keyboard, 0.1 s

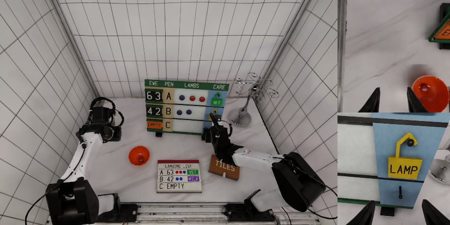R 233 743 518, 5 42 90, 100 -7 -3, 71. L -272 710 457, 1 87 50, 100 0 -1, 39. Camera 885, 0 76 65, 100 1 0

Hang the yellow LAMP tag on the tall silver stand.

R> f1 L> x1
